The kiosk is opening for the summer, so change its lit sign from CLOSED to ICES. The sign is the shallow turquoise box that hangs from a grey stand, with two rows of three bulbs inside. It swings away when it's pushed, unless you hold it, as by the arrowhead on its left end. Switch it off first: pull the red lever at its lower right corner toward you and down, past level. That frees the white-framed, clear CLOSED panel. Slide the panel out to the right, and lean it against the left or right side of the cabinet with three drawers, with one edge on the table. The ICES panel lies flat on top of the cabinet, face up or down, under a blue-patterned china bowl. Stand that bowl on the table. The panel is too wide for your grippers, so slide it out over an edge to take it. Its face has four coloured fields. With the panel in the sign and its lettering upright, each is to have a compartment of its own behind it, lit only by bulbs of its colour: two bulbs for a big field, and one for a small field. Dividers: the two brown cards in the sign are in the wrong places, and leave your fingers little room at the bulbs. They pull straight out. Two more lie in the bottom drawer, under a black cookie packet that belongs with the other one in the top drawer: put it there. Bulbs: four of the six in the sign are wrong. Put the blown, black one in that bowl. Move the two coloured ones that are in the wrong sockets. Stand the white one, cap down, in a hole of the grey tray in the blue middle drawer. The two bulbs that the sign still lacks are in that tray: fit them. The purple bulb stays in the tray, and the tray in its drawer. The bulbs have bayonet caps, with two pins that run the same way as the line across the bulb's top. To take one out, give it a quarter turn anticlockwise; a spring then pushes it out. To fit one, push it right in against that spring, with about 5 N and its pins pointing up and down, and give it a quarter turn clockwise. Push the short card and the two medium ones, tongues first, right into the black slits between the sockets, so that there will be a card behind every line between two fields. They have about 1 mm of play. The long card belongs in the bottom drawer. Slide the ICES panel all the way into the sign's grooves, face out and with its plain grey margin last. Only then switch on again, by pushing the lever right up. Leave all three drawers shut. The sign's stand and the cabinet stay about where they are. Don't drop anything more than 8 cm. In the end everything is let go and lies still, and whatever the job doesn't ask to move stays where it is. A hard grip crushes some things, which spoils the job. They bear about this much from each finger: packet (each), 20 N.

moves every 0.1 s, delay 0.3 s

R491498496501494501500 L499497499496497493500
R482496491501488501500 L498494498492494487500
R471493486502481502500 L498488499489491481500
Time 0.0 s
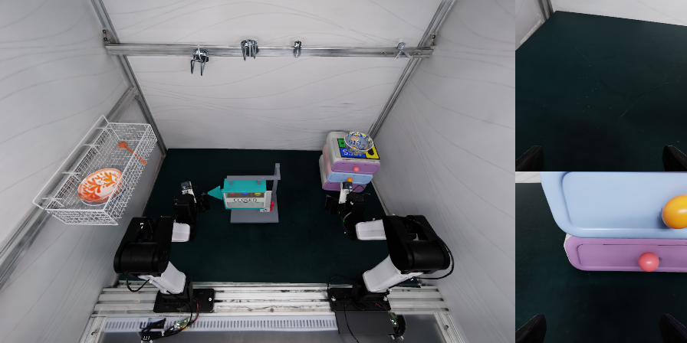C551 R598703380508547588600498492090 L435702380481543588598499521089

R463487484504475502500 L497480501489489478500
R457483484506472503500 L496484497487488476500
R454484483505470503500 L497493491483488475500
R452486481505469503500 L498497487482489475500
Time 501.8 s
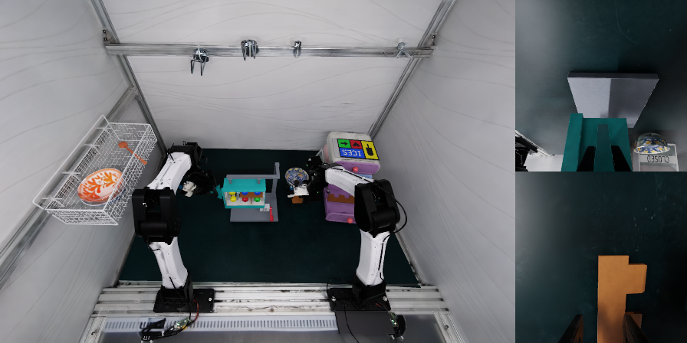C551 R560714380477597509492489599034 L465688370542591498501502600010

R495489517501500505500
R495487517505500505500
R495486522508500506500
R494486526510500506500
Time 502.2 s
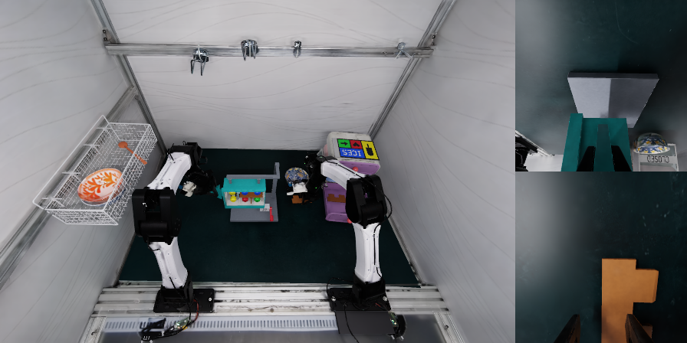C551 R561716379478597493493506600037 L465688370542591498501502600010

R493486528511500506500
R494489525510500506500
R496493518508500504500
R498497511505499502500
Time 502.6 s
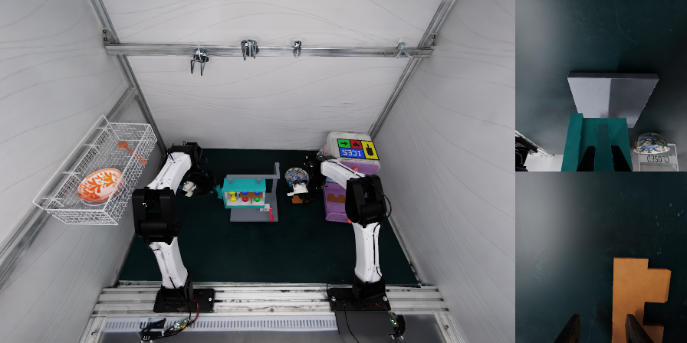C551 R560714379477597492494507600037 L465688370542591498501502600010

R498498506503499501500
R499498503
hold
hold
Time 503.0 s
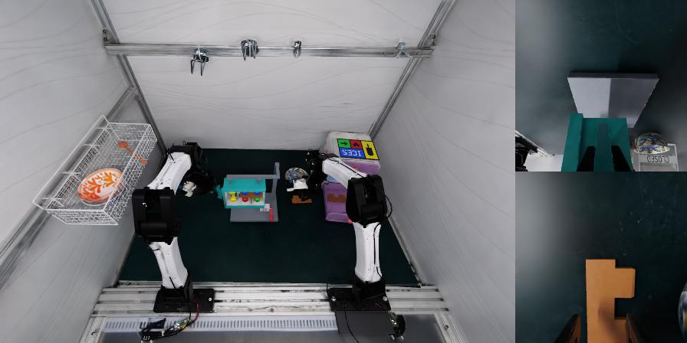C551 R560713384473596497494501600037 L465688370542591498501502600010

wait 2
R501504498
R503508496
R504512494500501500505
R505514491499502500505
R504510493
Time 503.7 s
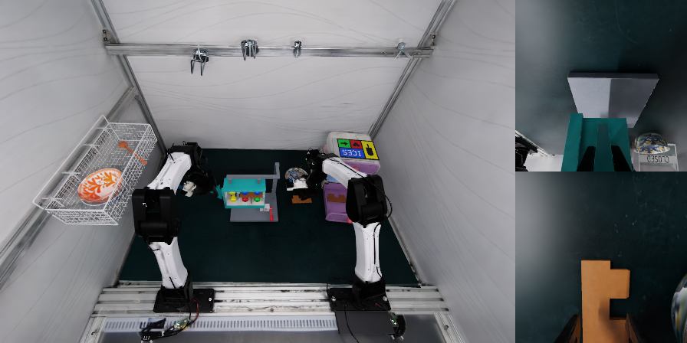C551 R559713384473596499493499600037 L465688370542591498501502600010

R502502497
R501498499
R501501498
R502504496
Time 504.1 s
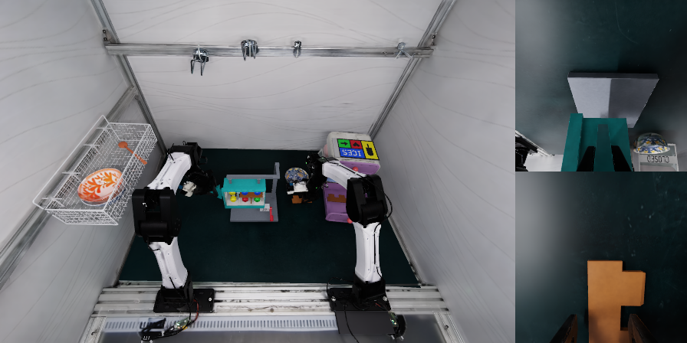C551 R560717383473596497494501600042 L465688370542591498501502600010

R502504495
R502506495
R502507496
R502507496
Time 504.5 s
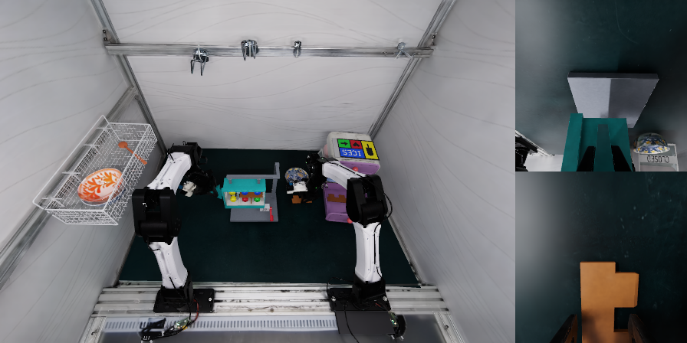C551 R560718384473596499494499600042 L465688370542591498501502600010

R502507495
R502506494
R502505494498501499495
R502505494498501499495
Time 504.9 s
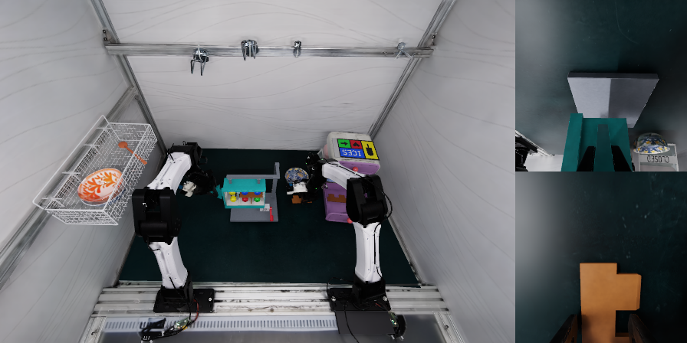C551 R560718384473596500494499600042 L465688370542591498501502600010

R502504494498501499490
R502504494498501499490
R502504495498501499490
R501502496499501500490
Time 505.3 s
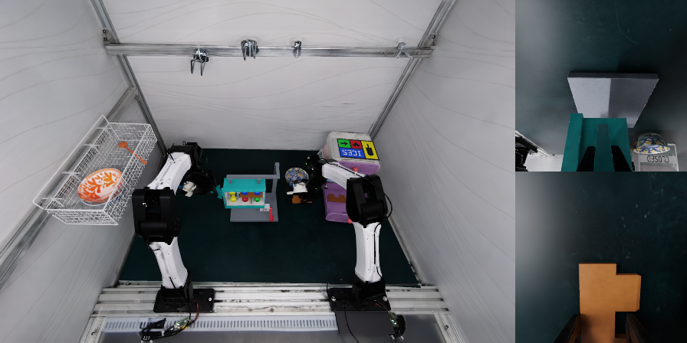C551 R560719384473596500494498600035 L465688370542591498501502600010

R501502497499501499490
R502502497499500499490
R501502498499500499495
R501502498499500499495
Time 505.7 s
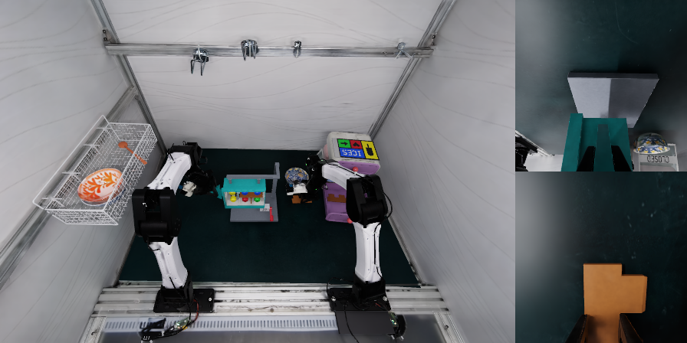C551 R560719383473596499494499600025 L465688370542591498501502600010

R501502499499500499495
R501502499499500499505
R501502498
R501502499
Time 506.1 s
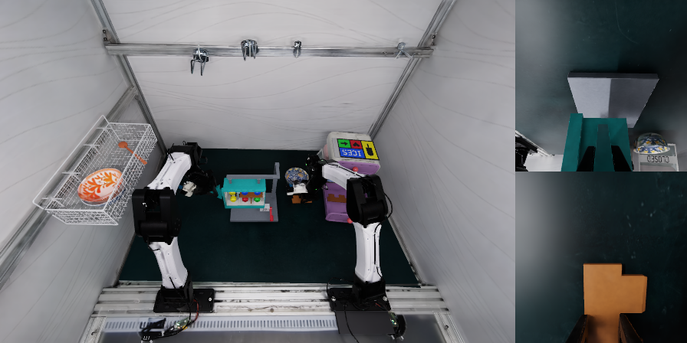C551 R560719383472596499495499600025 L465688370542591498501502600010

R501502499
R501502499
R501502499
R502502499
R502502499
R501501499
R501501499
R501502499
R501502499
R501493499
R501485499500499500500
R501476500
R498468503502498502500
R496460507504498503500
R495456509506497504500
R495454509506497504500
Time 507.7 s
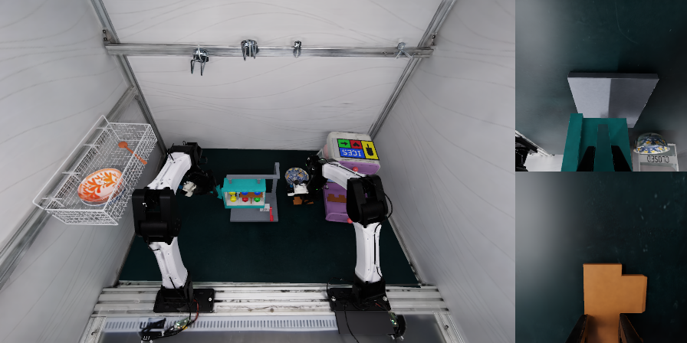C551 R562718381475597495495504600025 L465688370542591498501502600010

R495452509507497504500
R494455513507497504500
R493459516507497504500
R492467521507498505500
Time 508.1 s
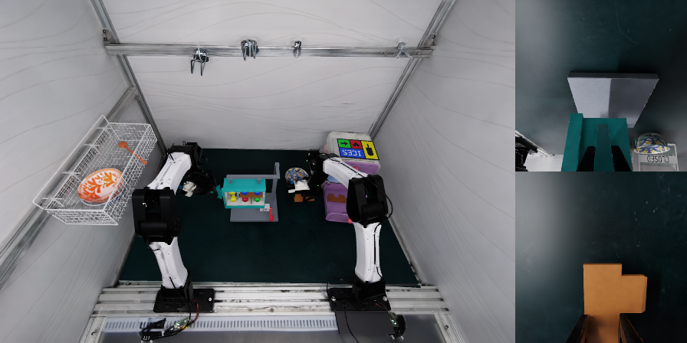C551 R562712381476597494493505600025 L465688370542591498501502600010

R492479523505498504500
R492490523503499504500
R493494522502499503500
R494491517503499504500
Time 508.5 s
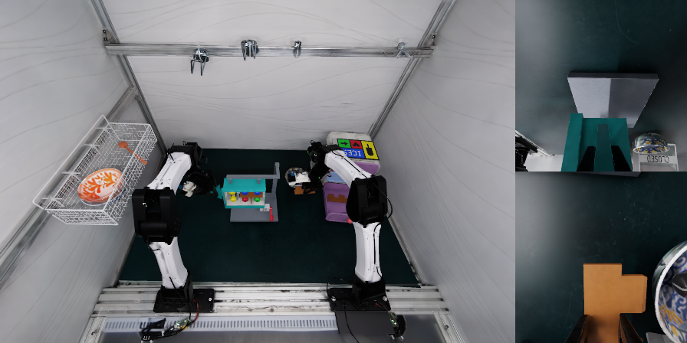C551 R561702386475597498492500600025 L465688370542591498501502600010

R493488516504499504500
R493487514504499504500
R492488516504499504500
R493490513504499504500
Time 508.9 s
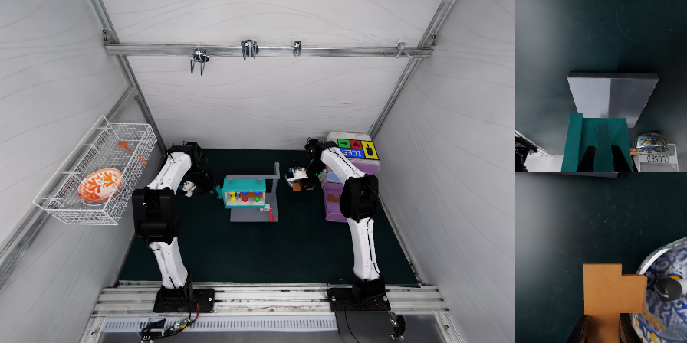C551 R560704391476597496492502600025 L465688370542591498501502600010

R492491511503499504500
R491491510504499504500
R489491513505499504500
R490490510504499504500
